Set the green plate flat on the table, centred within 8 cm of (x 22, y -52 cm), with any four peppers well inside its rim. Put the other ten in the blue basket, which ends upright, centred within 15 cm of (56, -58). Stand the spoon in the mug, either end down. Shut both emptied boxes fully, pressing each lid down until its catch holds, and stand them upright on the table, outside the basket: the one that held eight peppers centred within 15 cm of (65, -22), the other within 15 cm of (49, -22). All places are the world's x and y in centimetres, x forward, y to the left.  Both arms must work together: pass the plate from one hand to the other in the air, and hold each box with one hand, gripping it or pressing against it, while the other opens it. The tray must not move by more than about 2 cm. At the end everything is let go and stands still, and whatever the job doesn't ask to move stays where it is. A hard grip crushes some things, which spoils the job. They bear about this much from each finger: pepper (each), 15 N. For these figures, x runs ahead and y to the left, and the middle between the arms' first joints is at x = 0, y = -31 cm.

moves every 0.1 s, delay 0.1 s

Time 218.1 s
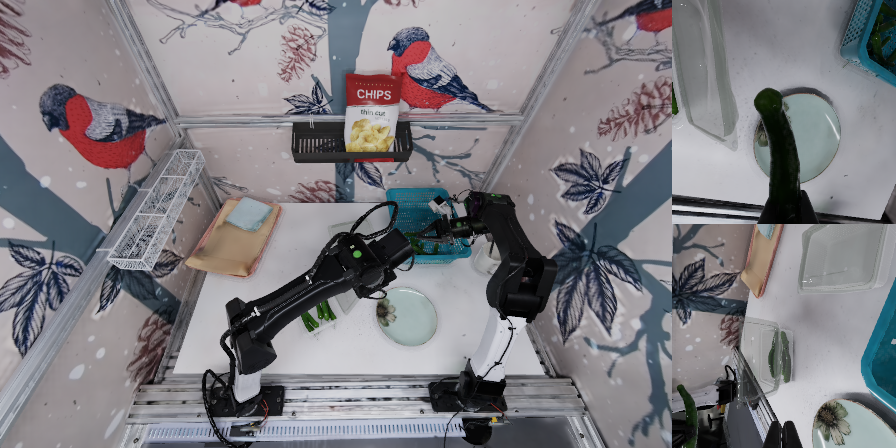C550 R562667375411546507546586523000 L527661334522590537586465536012

L541513500501498495500
L547515500502498494500
L539515499501499495500
L533524500500498497500
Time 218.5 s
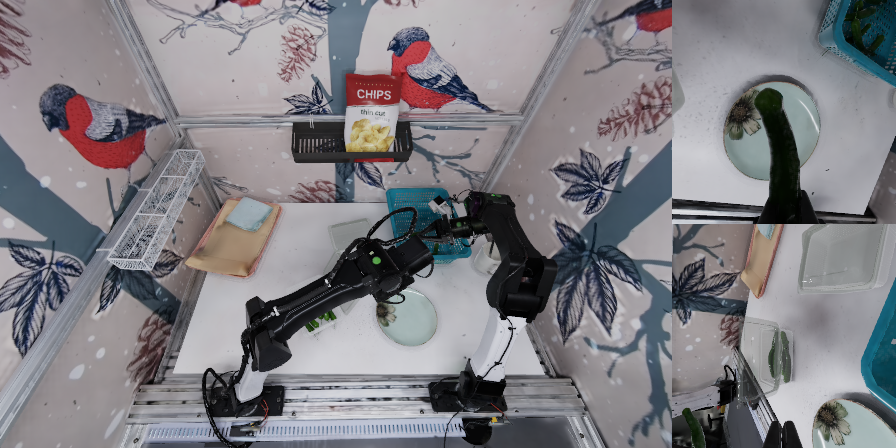C550 R562667375411546507546586523000 L538663333526589538585460535012

L530530502
L533538502499498499500
L527536502
L525541500498499502500
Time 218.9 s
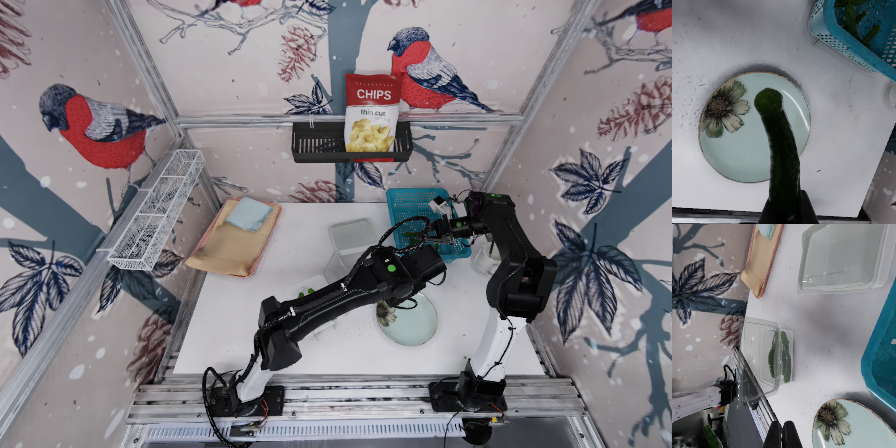C550 R562667375411546507546586523000 L546669332528588539583458536012

L523544499498499503500
L524552499498499504500
L520547499498499504500
L519548499497499504500
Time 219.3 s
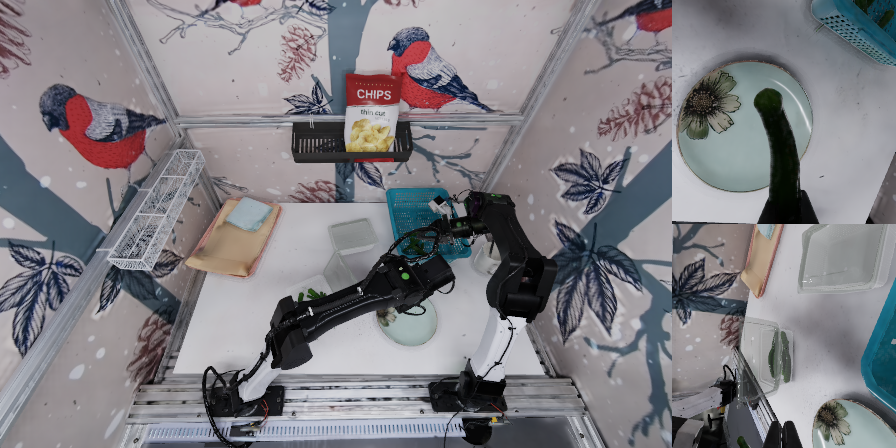C550 R562667375411546507546586523000 L553680332525589537584461536012

L519548499498499503500
L522552499498499504500
L519545498498499503500
L518547497497499504500
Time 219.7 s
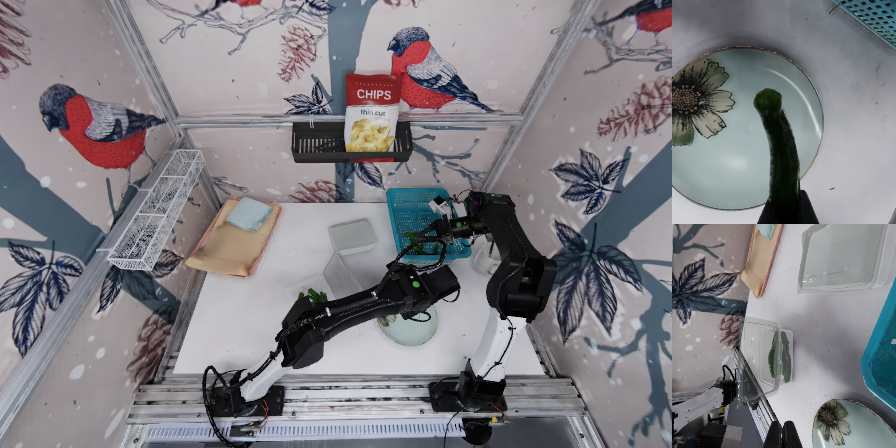C550 R562667375411546507546586523000 L557690332523590536585464537012

L520543498498499503500
L523545499498499502500
L518540498
L511542497498500504500
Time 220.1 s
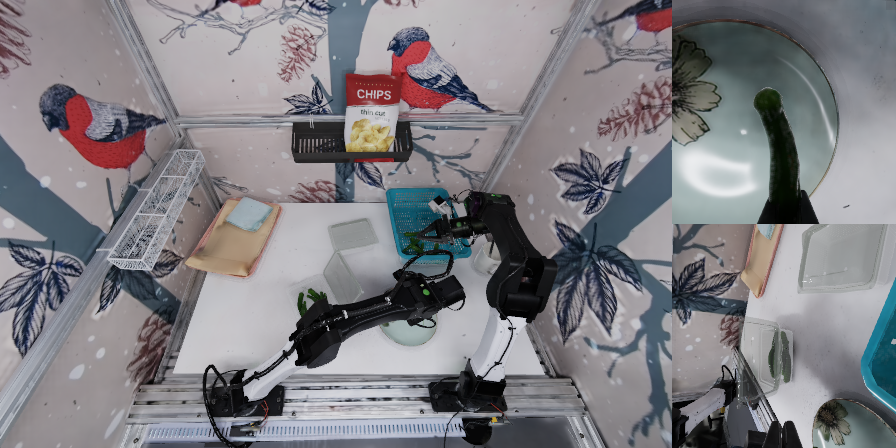C550 R562667375411546507546586523000 L563701331520592534586467538012

L508541498497500504500
L507542499497499504500
L505545499497499505500
L502536498497499504511
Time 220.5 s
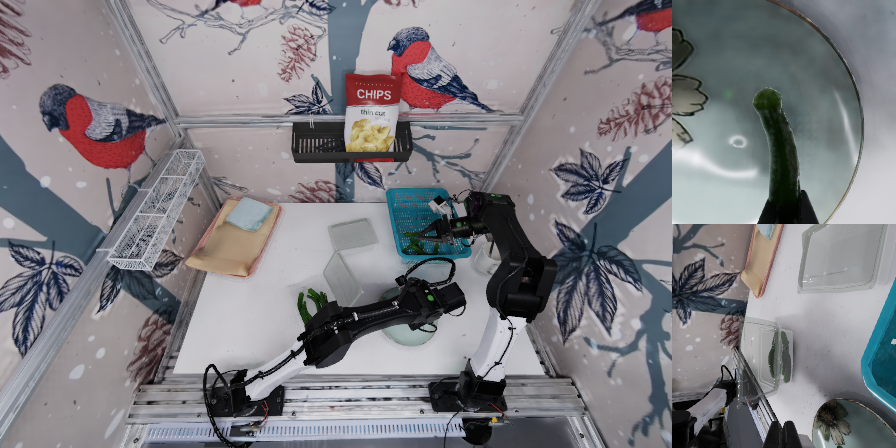C550 R562667375411546507546586523000 L565712331516593533588472539012

L502524498498500502511
L502515498499500500506
L502513498
L496492495498500502500
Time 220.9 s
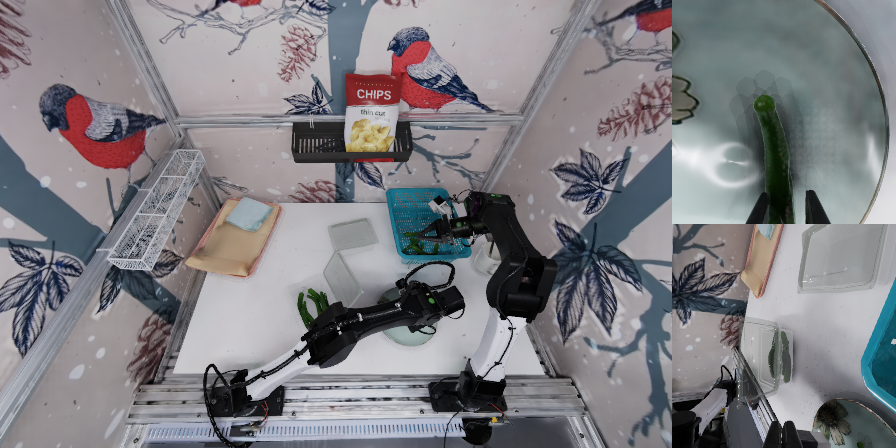C550 R562667375411546507546586523000 L565715331515593533588472539022

L490469492498499503500
L479451486498499503500
L467444479497499504500
L454443473497499507500
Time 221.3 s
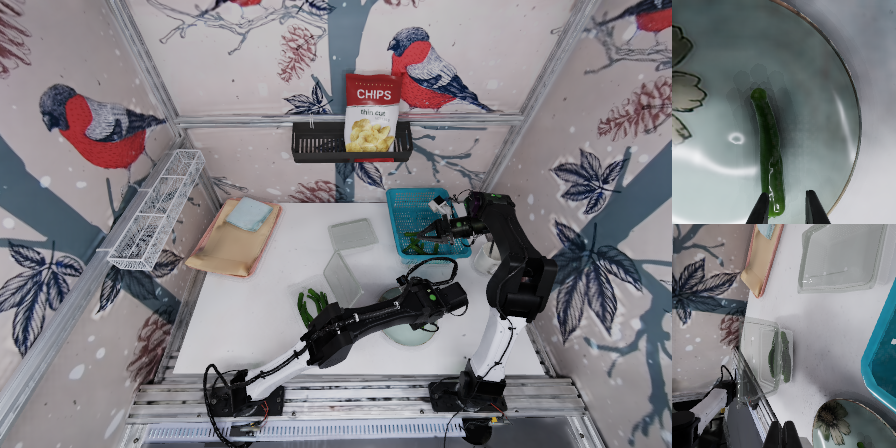C550 R562667375411546507546586523000 L564707330516593533587472539022

L450441472497498507500
L450455477497498507500
L449471482497498508500
L448482486497498509500
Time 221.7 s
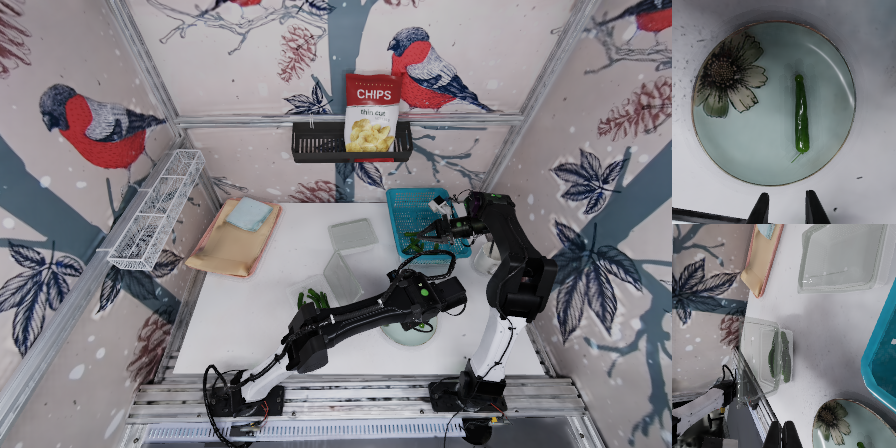C550 R562667375411546507546586523000 L552688323514594531588474540022

L464490491497498507500
L464493494498498506500
L459497497498498506500
L449498498497497507500
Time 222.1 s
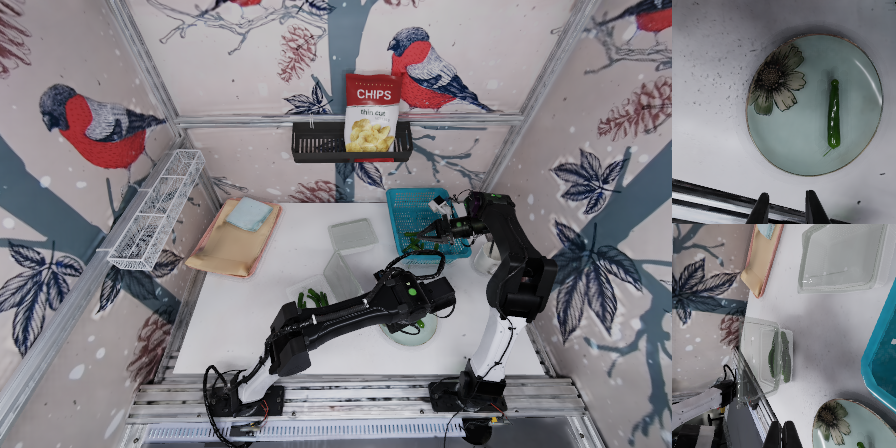C550 R562667375411546507546586523000 L541684319507595529589481541022

L463494501499497504500
L465493502499498503500
L462498500498499504500
L452501499498499506500
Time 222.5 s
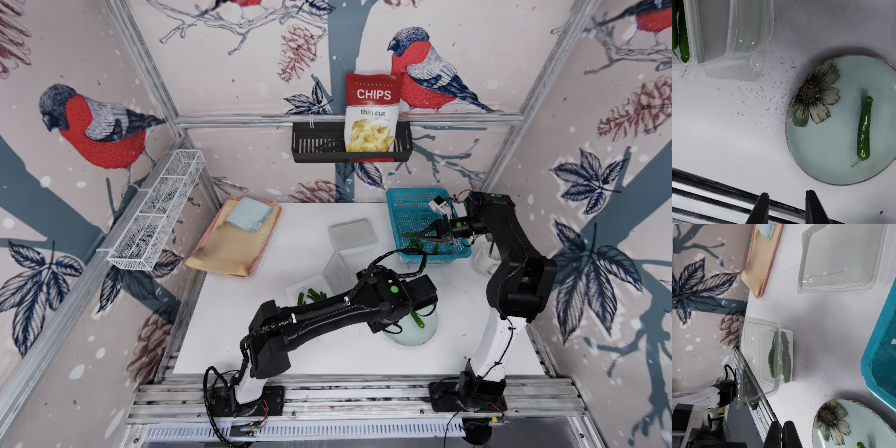C550 R562667375411546507546586523000 L529682319503596528588485544022

L464498501498500504500
L466499502499500503500
L463503503498501505500
L453508503497500507500
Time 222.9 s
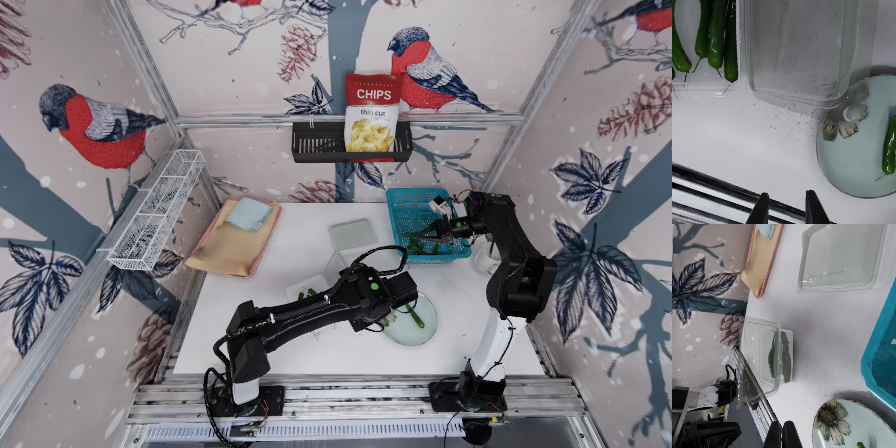C550 R562667375411546507546586523000 L517682319499596527588488546022

L465504503498501505500
L468508507498501504500
L468514510498501504500
L462519513498501505500
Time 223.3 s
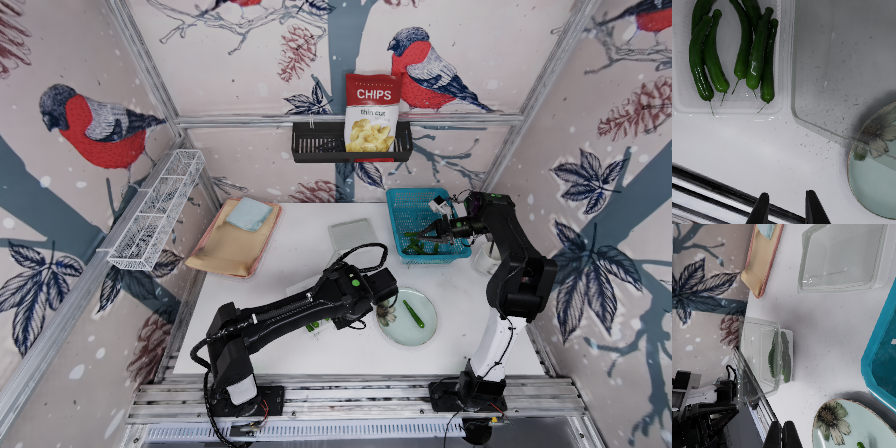C550 R562667375411546507546586523000 L504684321493597525587494548022

L471515510498501503500
L479511509499502502500
L483511509499503501500
L482512508499502502500
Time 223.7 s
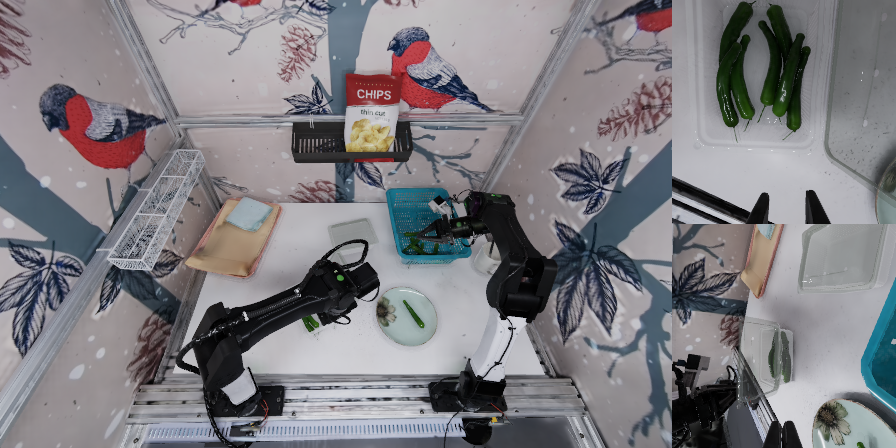C550 R562667375411546507546586523000 L496688325490597524587496549022

L483511507499502502500
L487508505
L488507504
L489507503499502502500
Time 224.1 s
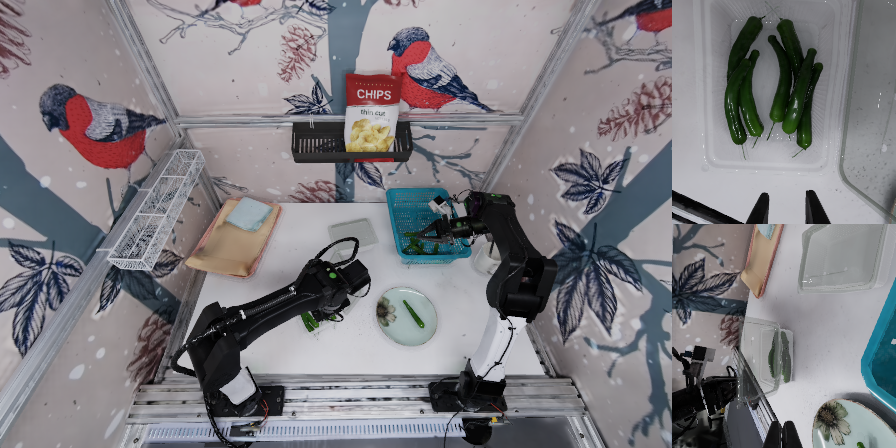C550 R562667375411546507546586523000 L492691327489597524587498549022

L489507503
L489507502
L488507502
L490505501
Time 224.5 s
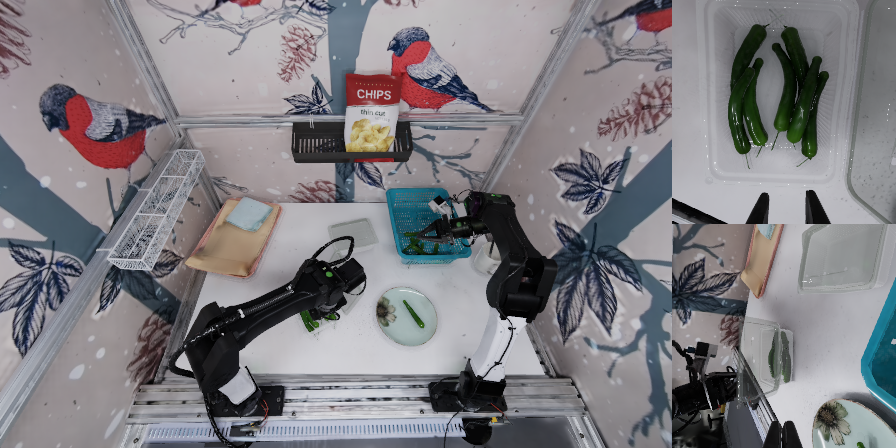C550 R562667375411546507546586523000 L490692328489597523587498548022

L493503500
L495503499
L495503499
L495503498
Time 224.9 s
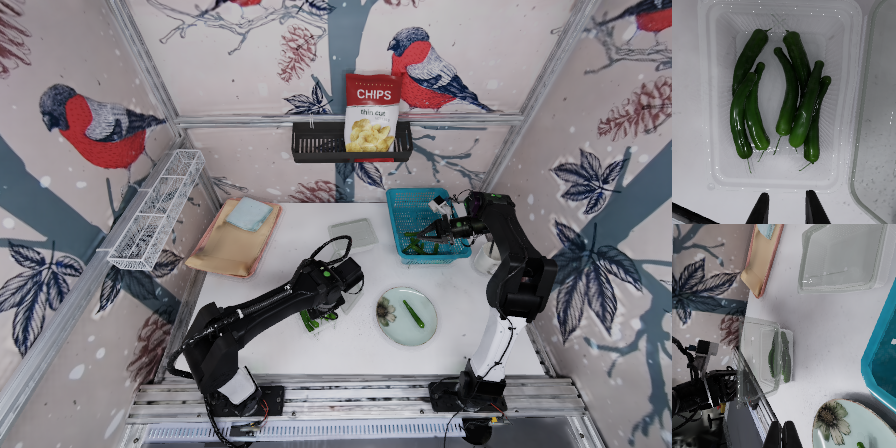C550 R562667375411546507546586523000 L489693329489597524588498548022

L495502498
L497501499
hold
hold
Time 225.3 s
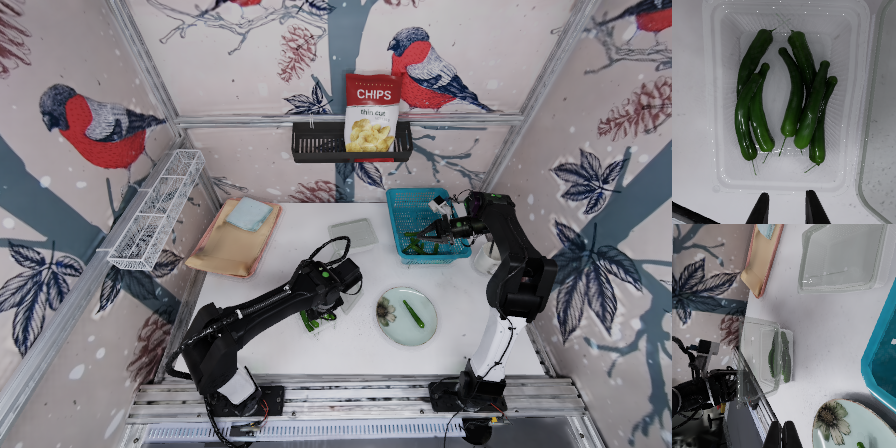C550 R562667375411546507546586523000 L488693329488597523588499547022

hold
hold
L501511510499505497500
L501522521500512493500
L503519519500511492500
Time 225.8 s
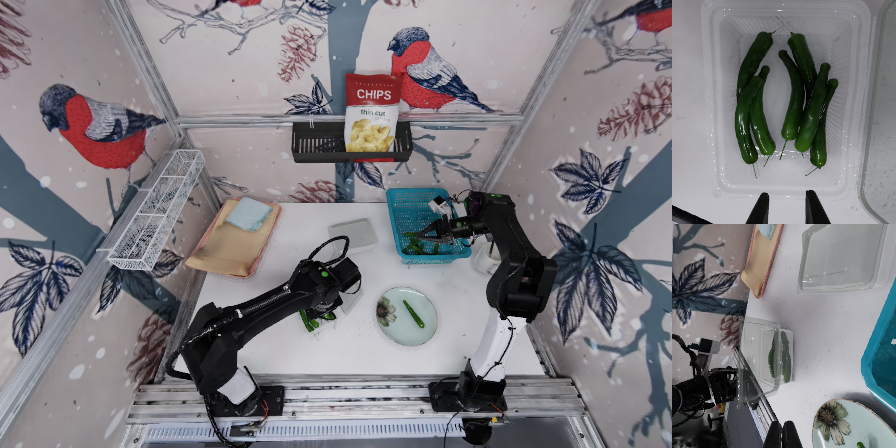C550 R562667375411546507546586523000 L486695330489597523589499546022

L509520521501515489500
L516517523502517487500
L515518522501516487500
L515518518501513490500
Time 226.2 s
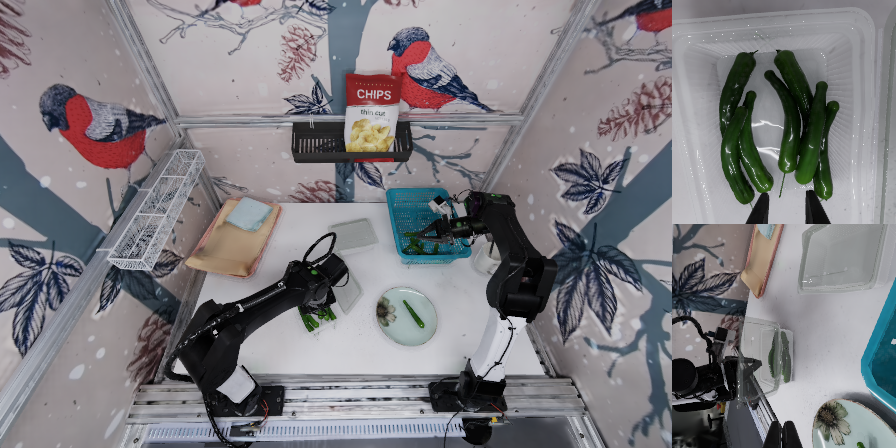C550 R562667375411546507546586523000 L484703336498597523593494535022

L517518512501510492500
L515519508500508494500
L512519506500506495500
L510516506500504496500
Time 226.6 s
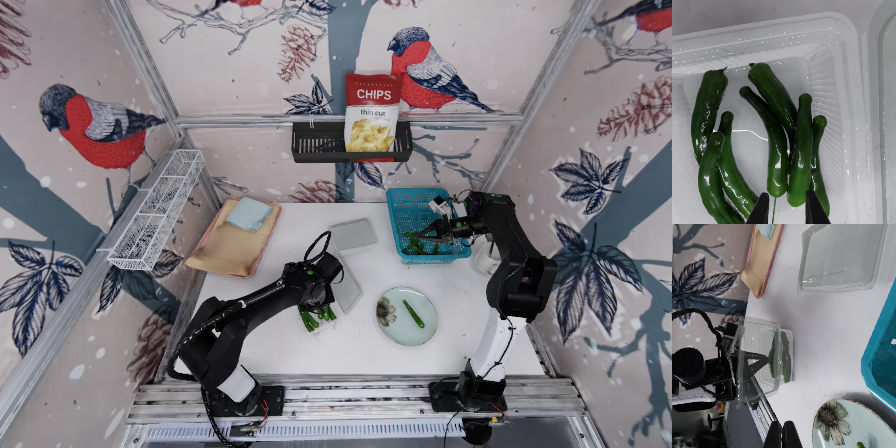C550 R562667375411546507546586523000 L485707339504597524595489528022

L510514505500503496500
L510513505499503496500
L508514505499502497500
L508514504499502497500
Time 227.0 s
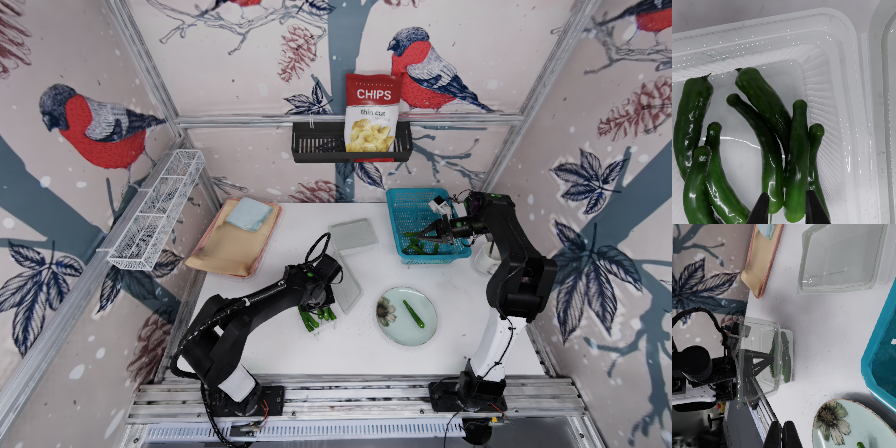C550 R562667375411546507546586523000 L486710340507597524596487525022

L507512503499502497500
L507508502499502497500
L507506502
L506505501
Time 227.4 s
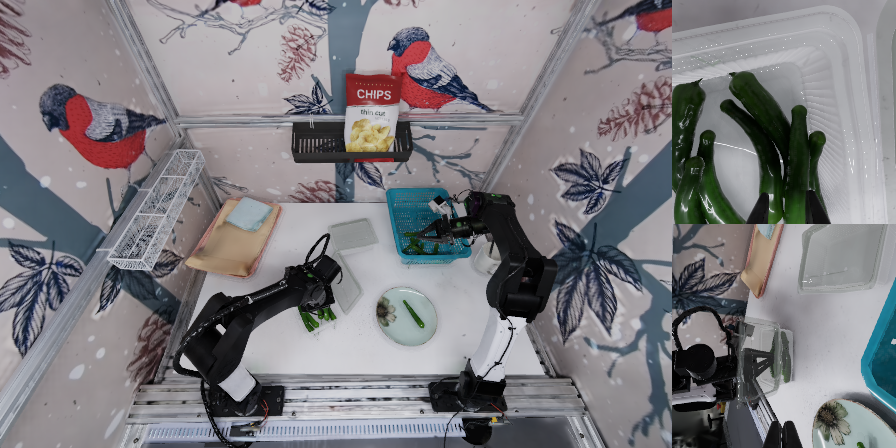C550 R562667375411546507546586523000 L487712340508597525596486525022

L506505501
L505506500
L505505500
L503503500
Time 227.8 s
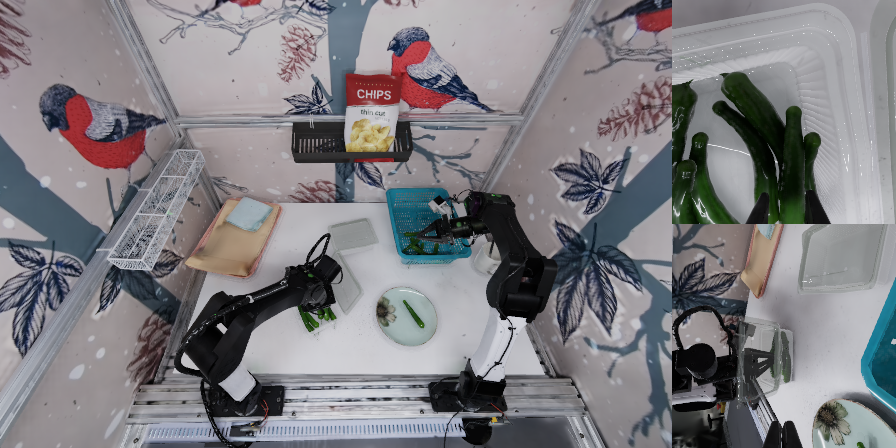C550 R562667375411546507546586523000 L487713341509597524596485524022

L502501500
hold
hold
hold
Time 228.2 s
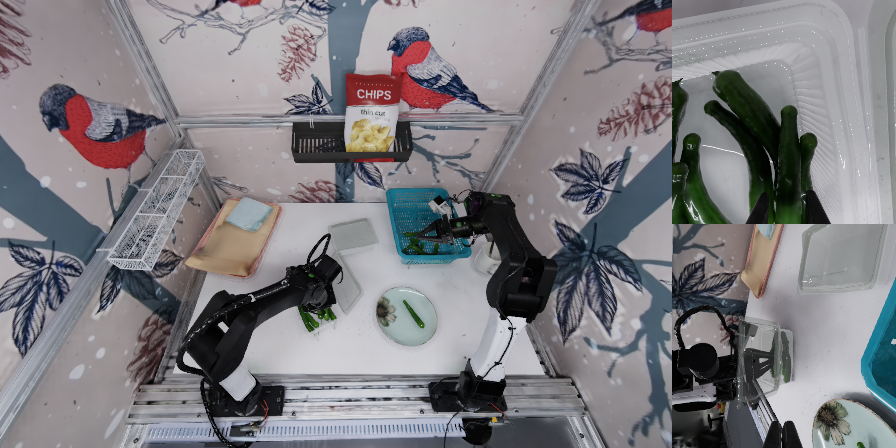C550 R562667375411546507546586523000 L488713341510597524596484524022

hold
L501506501
L502512501
L503517501
L503519500
L504511501501499500495
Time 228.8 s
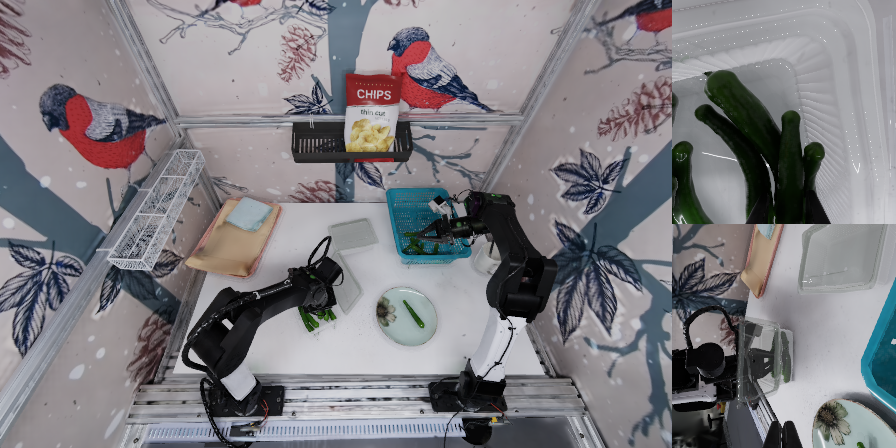C550 R562667375411546507546586523000 L489717341510597523596485524022

L502507500500499500495
L499505497499499501495
L499503498499499501495
L499502497499499501495
